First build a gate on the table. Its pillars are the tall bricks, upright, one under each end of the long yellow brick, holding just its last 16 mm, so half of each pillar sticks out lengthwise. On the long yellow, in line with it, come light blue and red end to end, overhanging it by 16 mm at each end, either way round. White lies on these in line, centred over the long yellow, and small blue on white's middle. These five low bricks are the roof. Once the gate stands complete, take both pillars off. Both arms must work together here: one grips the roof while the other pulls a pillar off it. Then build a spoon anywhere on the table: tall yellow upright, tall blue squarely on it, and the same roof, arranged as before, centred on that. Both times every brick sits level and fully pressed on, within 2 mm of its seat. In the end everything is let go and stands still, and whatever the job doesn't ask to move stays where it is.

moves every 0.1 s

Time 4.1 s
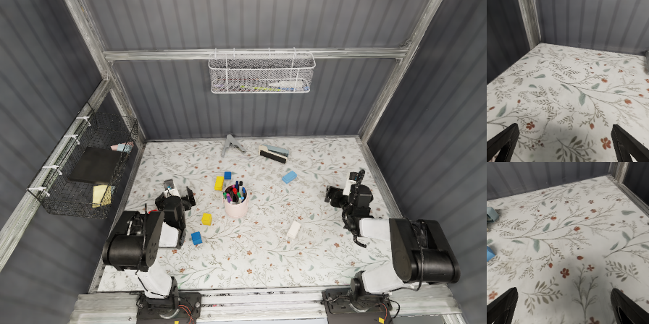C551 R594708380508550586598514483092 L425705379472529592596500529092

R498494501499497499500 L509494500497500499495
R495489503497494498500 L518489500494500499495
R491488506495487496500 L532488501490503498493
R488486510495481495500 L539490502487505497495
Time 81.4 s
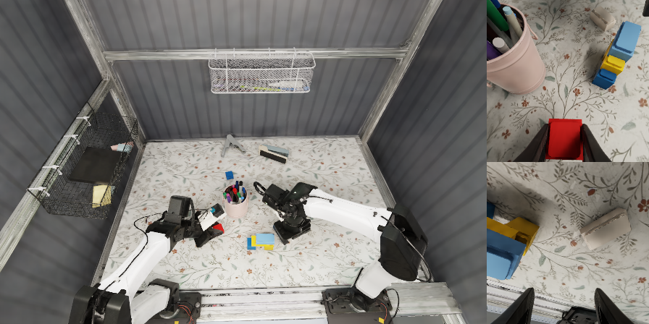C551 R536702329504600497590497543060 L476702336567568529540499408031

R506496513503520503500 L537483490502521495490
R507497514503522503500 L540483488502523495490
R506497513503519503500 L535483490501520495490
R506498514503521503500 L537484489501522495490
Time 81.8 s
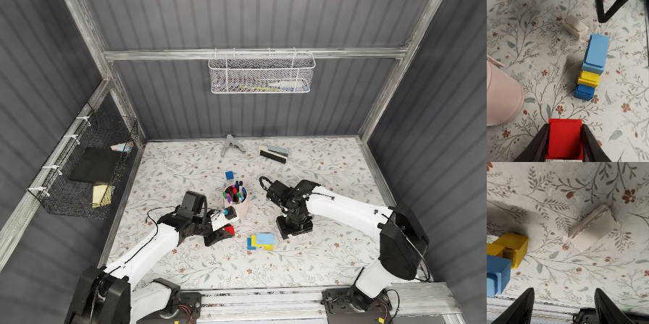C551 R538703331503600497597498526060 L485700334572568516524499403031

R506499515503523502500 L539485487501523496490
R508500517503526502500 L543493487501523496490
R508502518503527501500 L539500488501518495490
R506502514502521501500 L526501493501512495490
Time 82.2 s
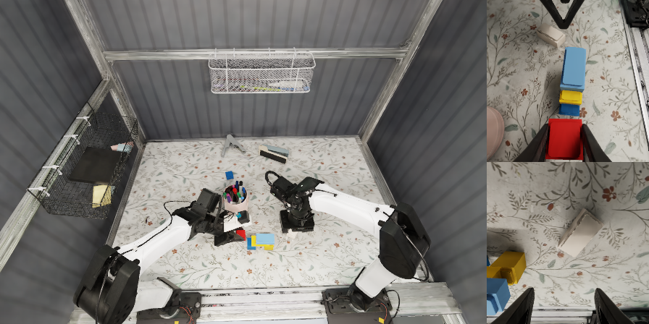C551 R540703335502600498600498503060 L495702330573569503506498400031

R506503514502521501500 L521500498501507494490
R507505515502523500500 L517502500501505494490
R508507517501526500500 L515501498501504495490
R508507516501526500500 L511500497500504495490
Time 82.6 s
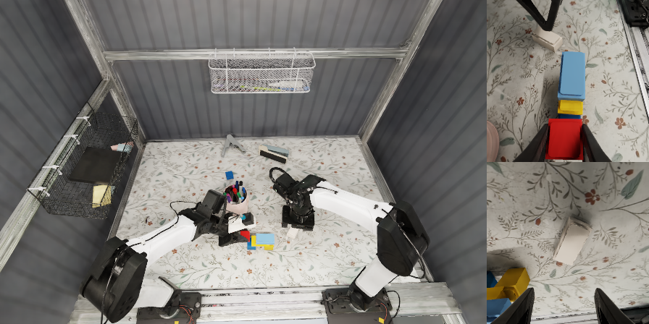C551 R542705338501600498598498482060 L498704330574568502503499400031

R506505514501521500500 L508496497500503496490
R505503512502519500500 L507495498499503496490
R505503511502518500500 L506496497499503497490
R506504512501518500500 L506496497499503497490
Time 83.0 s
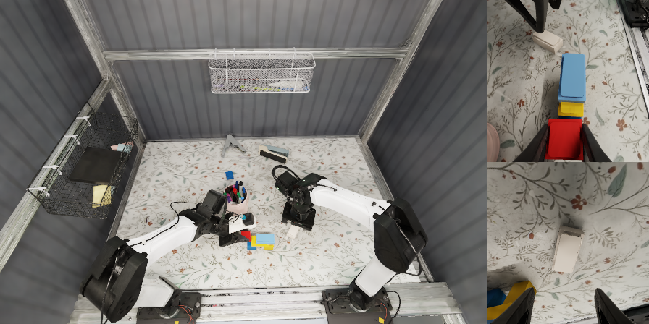C551 R543706341501600498594498465060 L499704330574567502503500400031

R506503511501514500500 L506496497499503497490
R505503510501512500500 L505496497499503497490
R504502509501512500500 L504496498499502498490
R504501509501510500500 L503496500
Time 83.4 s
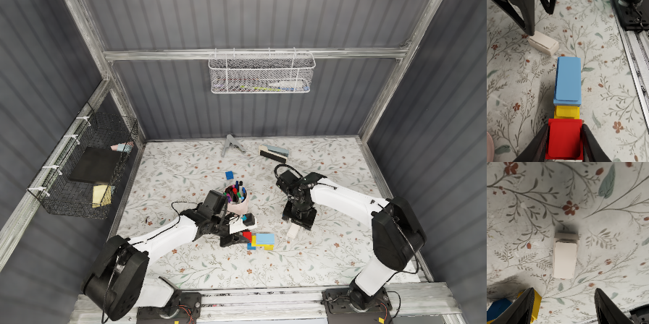C551 R544707342501600498590498456060 L500704329575566500501498400031

R504501508501509500500 L502496501
R503500507502506501500 L501497502
R502499506502504501500 L500498501
R502499506502503500500
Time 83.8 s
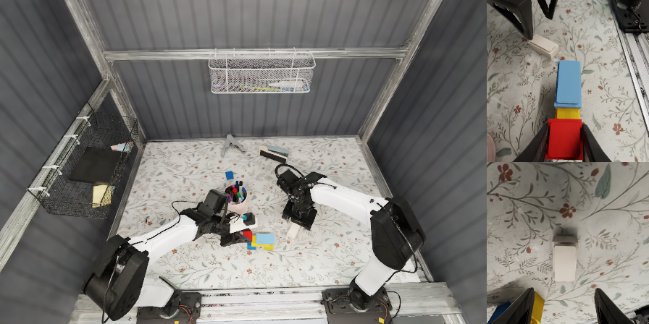C551 R544708343501600498587498451060 L500703330576565499500499400031

R502499505
R503499505
R502499505
R502499504
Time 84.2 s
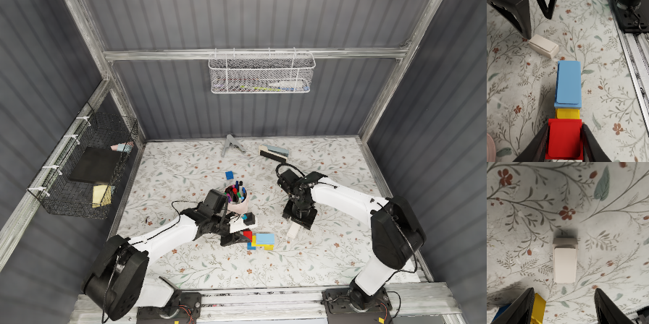C551 R544708344501600498586499449060 L500703330576565499500499400031

R501499502
R501499502
R501499502
R501499502
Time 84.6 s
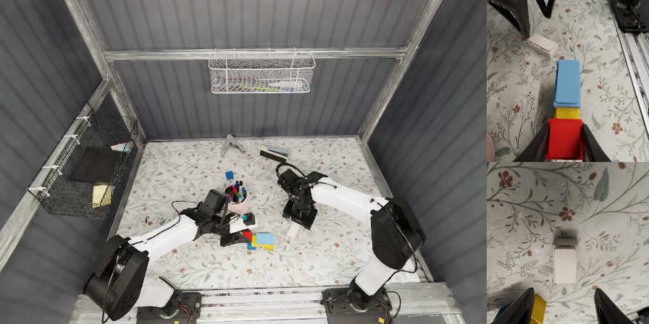C551 R545708344501600499586499449060 L500703329576565499500498400031

hold
hold
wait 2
L504501501
L506501500
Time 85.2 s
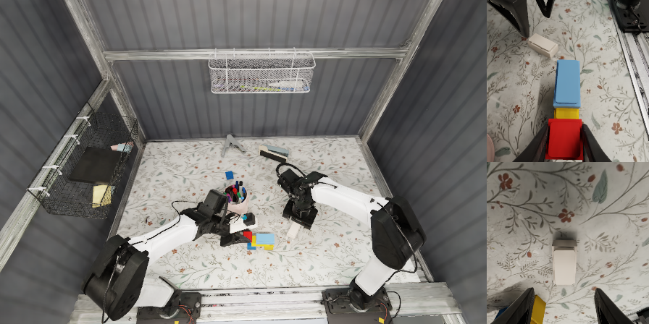C551 R545708344501600499586498449060 L501703329576565498500498400031

L509502500501501500490
L509502502
L509504504
L508506505
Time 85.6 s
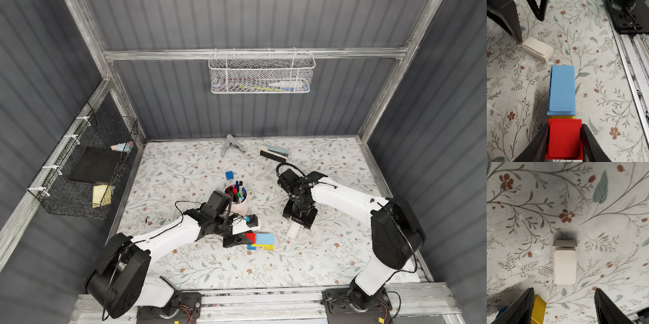C551 R545708344501600499586499449060 L503703328576565497497498400031

L506505505
L504504506
L502503505
L502504504
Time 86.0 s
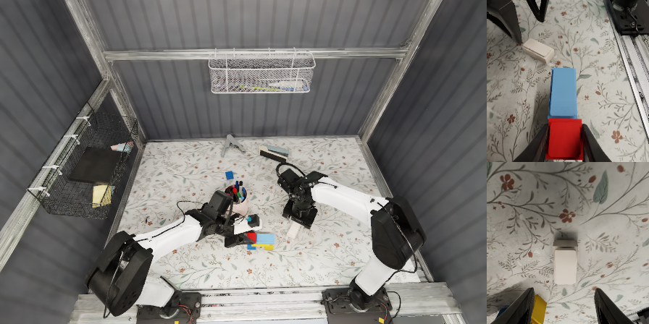C551 R545708344501600499586499449060 L504703328576565497498498400031

L501504504
L501504504
L500503503
L500502502
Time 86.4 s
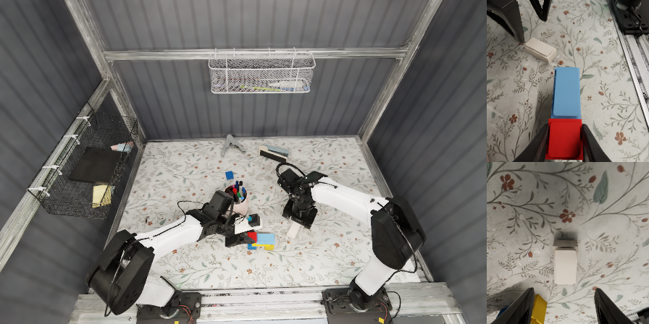C551 R545708344501600499586499449060 L504704329576565498499499400031

hold
hold
L500502499
L500502499
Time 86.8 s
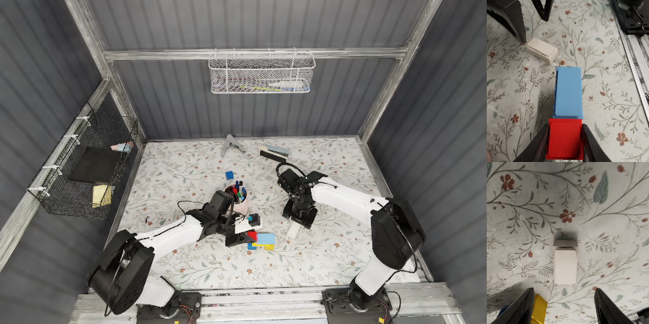C551 R545708344501600499586499449060 L504704330576565499499499400031

L499501498
L499501498
L499501498
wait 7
L501499500
L501499499
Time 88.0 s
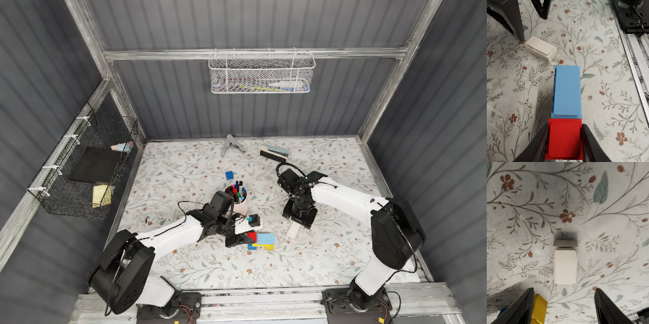C551 R545708344501600499586499449060 L504705329576565499499499400031

hold
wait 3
L500502500500500500490
L500505500499500501490
L500506500
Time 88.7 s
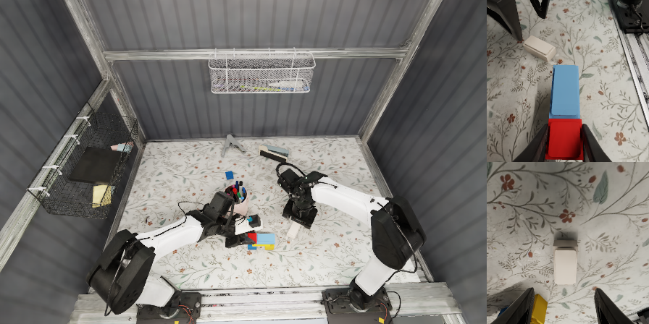C551 R545708344501600499586499449060 L504705329576565498499498400031

L500507500498500502490
L500509500498500502490
L499511500497500503490
L498512499497499503490
L496514497496499505490
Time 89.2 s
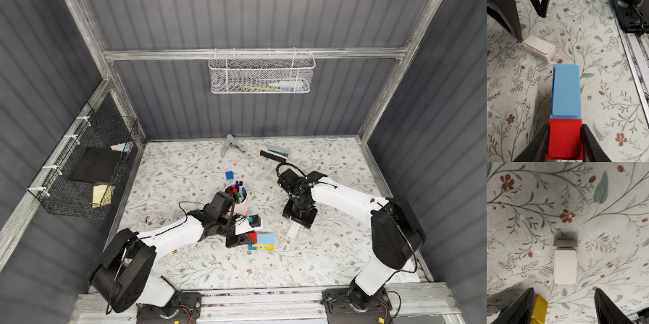C551 R545708344501600499586499449060 L505705329576565498499498400031

L494516496495499506490
L492518495495499507490
L491520494494498508490
L489521493494498509490
L488522492494498509490
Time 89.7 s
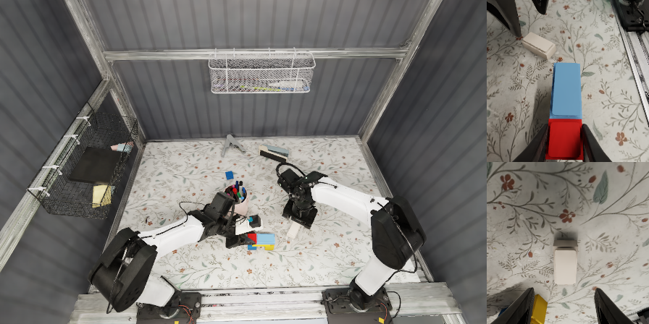C551 R545708344501600499586499449060 L504706329575566498499498400031

L486523490493498510490
L485524489493498511490
L483527488492497512490
L481528487492497512490
L480529486491497513490
L479531485490497514490
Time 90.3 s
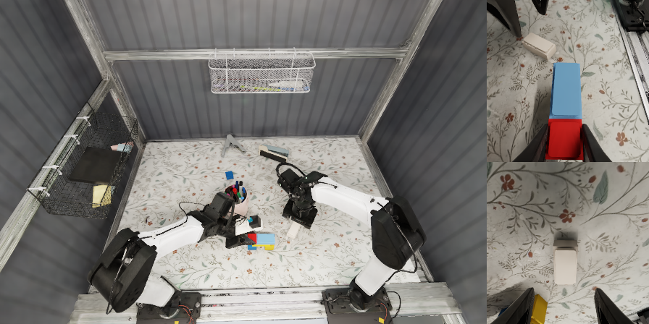C551 R545708344501600499586499449060 L504706329575566498499498400031

L477533484490497516490
L475535482489496517490
L473537481488496518490
L471538480488496519490
L500500500500500500490
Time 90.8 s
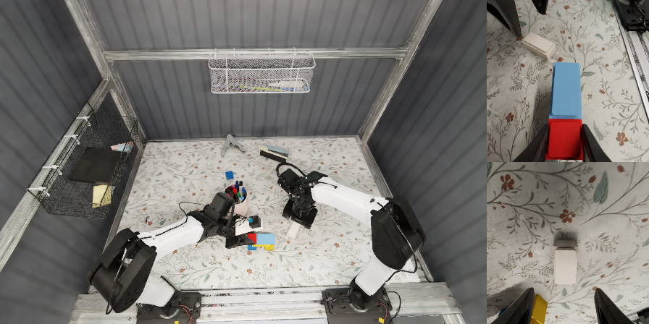C551 R545708344501600500586499449060 L504706329575566499500499400031

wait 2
L498503499
R500511500499501501500 L498503499
R500520500 L498502499
R500523499499502501500 L498503499
R499526497 L498503499
R498524498 L498502499
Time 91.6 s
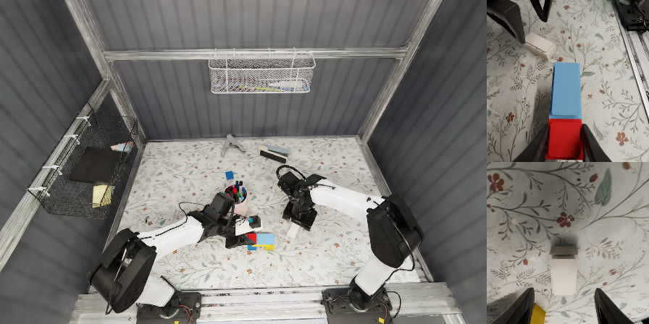C551 R545712344501600499585499448060 L504706329575566499500499400031

R498523499 L498502499
R498521499 L498502499
R498519498 L499502499
R498515498 L499502499
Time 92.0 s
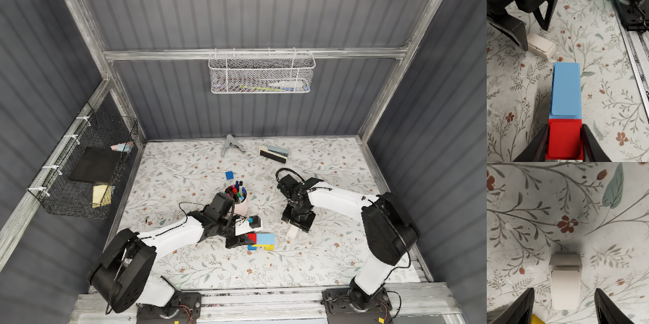C551 R545716345501600500585499448060 L504706329575566499500499400031

R499514497499501501495 L499502499
R499515497499501500495 L498502499
R500517496 L499502499
R500516496 L499502499
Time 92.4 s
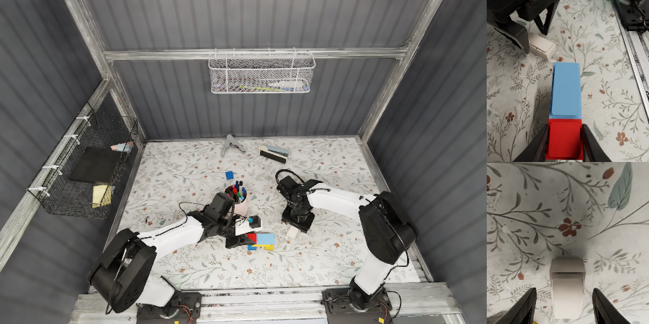C551 R545719345500600500585500448056 L504706329575566499500499400031

R500512496 L499502500
R500509496
R500508496
R501508495
